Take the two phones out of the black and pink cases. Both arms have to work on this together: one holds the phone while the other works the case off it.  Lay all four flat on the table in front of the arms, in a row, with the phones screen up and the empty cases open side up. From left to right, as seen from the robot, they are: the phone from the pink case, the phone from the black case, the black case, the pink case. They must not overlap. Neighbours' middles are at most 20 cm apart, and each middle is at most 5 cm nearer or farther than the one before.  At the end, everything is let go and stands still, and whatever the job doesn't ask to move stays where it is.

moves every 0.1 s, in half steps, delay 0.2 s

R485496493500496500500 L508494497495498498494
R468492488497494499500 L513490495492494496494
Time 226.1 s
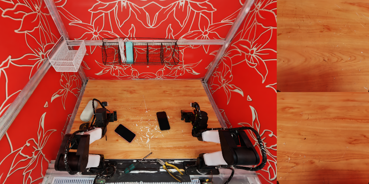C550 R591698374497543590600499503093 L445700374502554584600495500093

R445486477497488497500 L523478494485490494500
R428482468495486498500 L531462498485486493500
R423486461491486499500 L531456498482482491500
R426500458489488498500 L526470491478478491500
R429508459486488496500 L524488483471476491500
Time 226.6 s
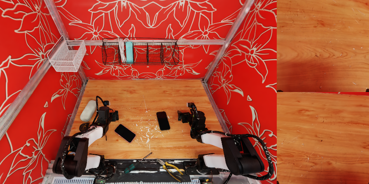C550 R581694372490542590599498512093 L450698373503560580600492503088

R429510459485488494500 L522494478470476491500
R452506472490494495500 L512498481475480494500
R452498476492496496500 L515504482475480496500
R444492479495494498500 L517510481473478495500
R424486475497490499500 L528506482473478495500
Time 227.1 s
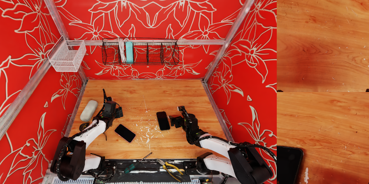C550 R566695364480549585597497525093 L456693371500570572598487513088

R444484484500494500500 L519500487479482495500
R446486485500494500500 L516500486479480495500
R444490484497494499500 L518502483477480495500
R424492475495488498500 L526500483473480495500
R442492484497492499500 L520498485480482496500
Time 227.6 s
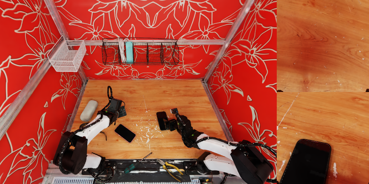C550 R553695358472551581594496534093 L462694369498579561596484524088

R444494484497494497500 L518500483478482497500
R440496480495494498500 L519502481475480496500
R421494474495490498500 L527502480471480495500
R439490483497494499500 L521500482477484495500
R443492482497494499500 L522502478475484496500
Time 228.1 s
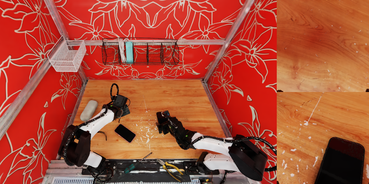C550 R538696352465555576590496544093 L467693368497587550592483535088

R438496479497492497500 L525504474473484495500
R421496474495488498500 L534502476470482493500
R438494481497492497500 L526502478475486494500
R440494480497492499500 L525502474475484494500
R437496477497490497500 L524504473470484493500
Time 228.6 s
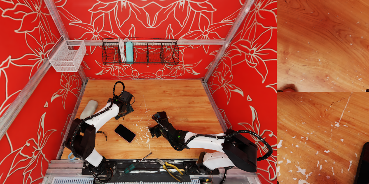C550 R524696347458557570584496553093 L474693367497592538588484545088

R420498470495488498500 L533502472468484494500
R435496478495490498500 L527502474473486495500
R437496477495490498500 L526504470473486495500
R435498476495490498500 L525504468471484495500
R419500467494486496500 L532502470468484494500
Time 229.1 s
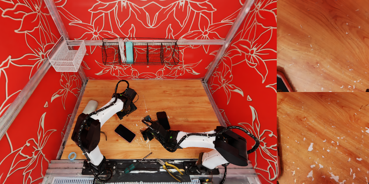C550 R511695342452560565579497561093 L479692365500596526582485555088

R435500472495488498500 L526502472473488496500
R435506472495488498500 L525502468471486495500
R433514470494486496500 L527502467469484496500
R417520463492482496500 L533500467466484495500
R435514470495486498500 L525502468472488497500
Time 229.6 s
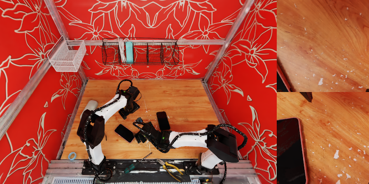C550 R498696337448562559574497567093 L485692364504599514577488563088

R442516472495488498500 L522502465472488497500
R447520476495488498500 L518502466472488499500
R445524475495488498500 L519502470474488498500
R451524475495488498500 L517502471477490500500
R456516477496490499500 L513502470477492500500
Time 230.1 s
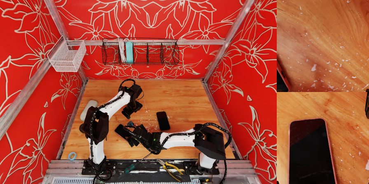C550 R486700332445564553568498573093 L491692362509600504571491570088

R463508483498492501500 L508502474479494501500
R468506486498494501500 L507502477482496502500
R470506487498494501500 L504504475484496503500
R470508487498494501500 L505502477484496503500
R471508484498494501500 L505502477484496503500
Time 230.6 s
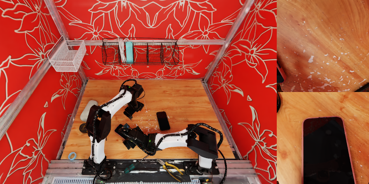C550 R481703330443566549565499576093 L494692361512599497568494573088

R471508484498494501500 L505502479484498503500
R472506486498494501500 L504504480484498503500
R475502490 L501504478487498505500
R482500491 L499504479489498506500
R487500492 L497502480489500506500
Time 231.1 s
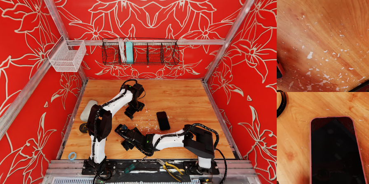C550 R478705328443567547563499578093 L495692360514599494566495575088

R487500492 L497502480489500506500
R487500492 L495502480489500506500
R489500493 L497502484491500505500
R494502496 L498502488493500504500
L498502494
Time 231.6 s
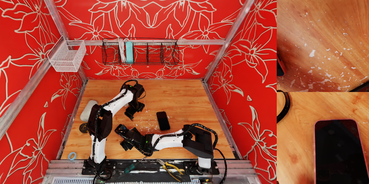C550 R476704328442567546562500578093 L495692359512599492566498575088

hold
hold
hold
hold
hold
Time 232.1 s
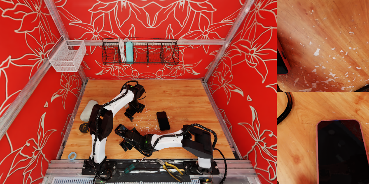C550 R476705327442567546562500579093 L495692358511599489566501575088

R501498508 L491500505502504499500
R500496517500498500500 L481500507502510499500
R500496536500496500500 L457500515504522501500
R501498552500494500500 L433500521505532502500
R504502556 L414500526506538504500
R502504544502494499500 L408500521507542508500
R498502524502492499500 L424498512507540508500
R496498512503494501500 L434496506506538506500
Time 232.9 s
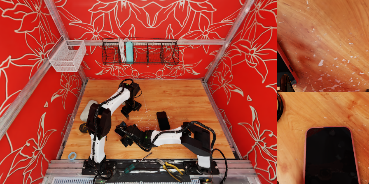C550 R476705334441568545561500579093 L487692362510599490575499567088

R494494508 L444492504506532506500
R496494508 L449490505508528504500
R497494510 L453488506508524504500
R497494510 L458488502508520504500
R497494510 L465486502508516504500
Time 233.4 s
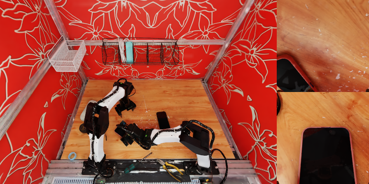C550 R476706335441568543559500581093 L478694364506599489585501552088

R499494509 L468484500508514504500
R499496509 L469484502508512504500
R500498506 L466484501508512504500
L468484500507510502500
L472484499507508502500
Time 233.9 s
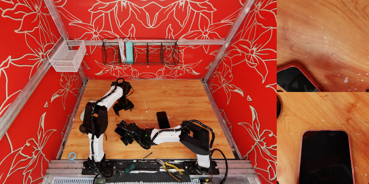C550 R475705336440567543558500581093 L474694366504599490589501545088

L478484497507506502500
L484484495507504502500
L484484497507504502500
L484484497507502502500
L484484497507502502500
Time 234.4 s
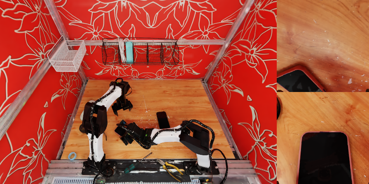C550 R475705336440567544558500581093 L472694366504599490591501542088

L487484500507502502500
L492490503
L496498501
L498504501
L501504502
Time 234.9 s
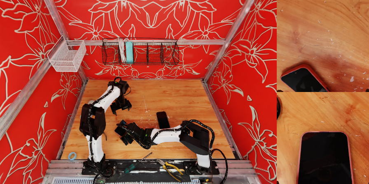C550 R475705336440567544558500581093 L471691366503600493591500541088

hold
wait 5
R504506501
R507514502
R507520502
R507524502
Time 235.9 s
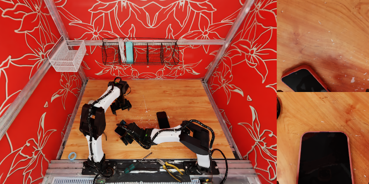C550 R475705336439567544558500581093 L470692366503600493591500541088

R506526500
R504524499
R504516499
R503516501
R503516501
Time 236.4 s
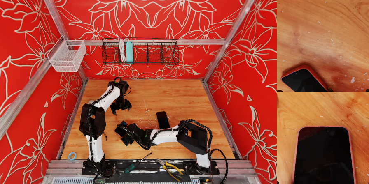C550 R476709336440567543558500581093 L470692366503600493591500541088

R503516501
R504518501
R506518498
R504512501
R506510498
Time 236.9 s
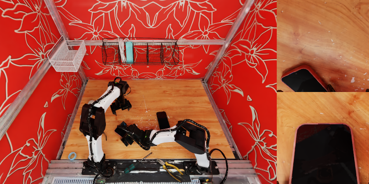C550 R475711336440567543558500581093 L470692366503600493591500541088

R504506501
R504504501
R506506498
R506506498
R504506499
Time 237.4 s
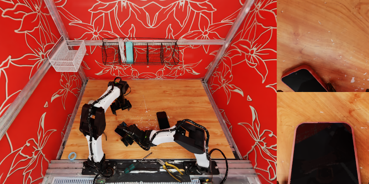C550 R475712336440567544558500581093 L470692366503600493591500541088

R503502501
hold
hold
hold
hold
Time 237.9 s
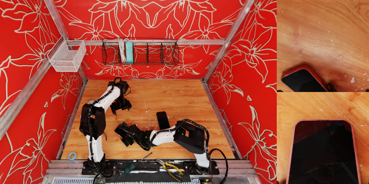C550 R476712336440567543558500581093 L470692366503600493591500541088

R500504500
R500506500
R502506499
R502506499
R502506499499500498460
R502506499499500498460
R504506499499500498460
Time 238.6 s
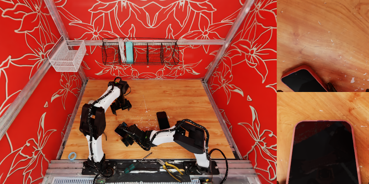C550 R476712336439566544558500581084 L470692366503600493591500541088

R504506499499500498460
R504506499499500498460
R504494499
R502482499500500500490
R502452499501500504490
R502422499504500507490
R502422499504500507490
R505396502506500513490 L512498498497494499485
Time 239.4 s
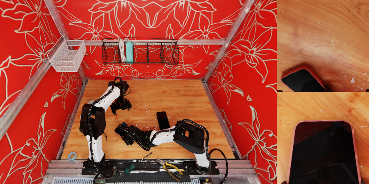C550 R476712336439567543558500581075 L470692366503600493591500541088

R503372509509502520490 L522494497495490498485
R527370518507504521490 L548490492492480494492
R545378527507506521490 L566486483487474494500
R542404524506504517490 L562488478487476494500
R550430523506504513490 L566488475485474494500
